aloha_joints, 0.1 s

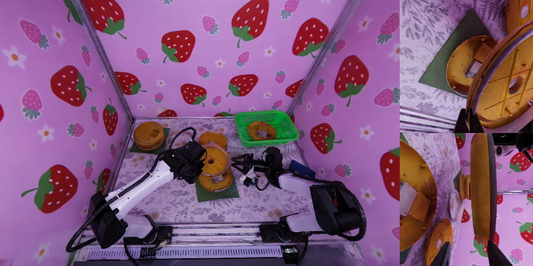R joints 13 81 28 31 -61 -103, 287 -99 158, 28 94 -18, 15 15 98, 41. L joints -45 78 70 -57 0 -94, 223 82 179, 29 -30 -91, 69 -60 42, 4. Camera -118 77 874, 64 -1 -77, -1 -100 0
[-0.781, 1.355, 1.213, -0.998, -0.006, -1.635, 0.04, 0.220, 1.420, 0.489, 0.542, -1.059, -1.801, 0.44]

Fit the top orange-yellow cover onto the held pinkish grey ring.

[-0.781, 1.355, 1.213, -0.998, -0.005, -1.635, 0.00, 0.196, 1.471, 0.457, 0.804, -1.186, -1.738, 0.45]
